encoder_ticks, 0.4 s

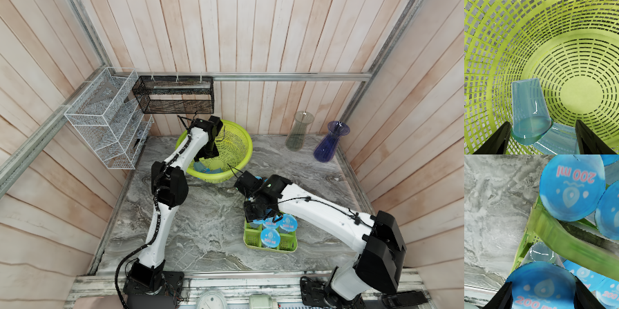R joints 52 98 80 -64 6 35, 221 -47 125, 15 4 -99, 29 -96 0, 57. L joints -18 142 140 -81 -15 -43, 493 193 102, 19 21 -96, 44 -89 -11, 67. Camera -51 28 799, 63 4 -77, 6 -100 0
2643,3163,2955,1318,2117,2446,57,1847,3660,3640,1125,1878,1562,67

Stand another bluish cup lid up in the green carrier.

2643,3179,2918,1372,2117,2435,15,1853,3680,3633,1131,1847,1523,66
